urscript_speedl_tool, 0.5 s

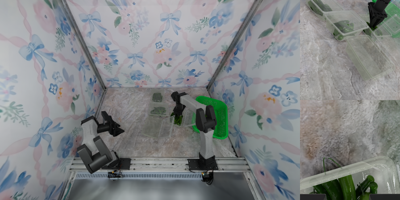R 236 857 488, 21 97 8, 80 -12 -59, 12. L -219 758 331, 80 41 44, 59 -39 -71, 74. Camera 886, 0 78 62, 100 1 0

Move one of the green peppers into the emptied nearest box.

speedl(in_tool([0.017, 0.002, -0.084, 0.00, 0.00, 0.00]), a=5) # right
rq_move(221) # right
speedl(in_tool([0.000, 0.000, 0.000, 0.00, 0.00, 0.00]), a=5) # left
rq_move(0) # left
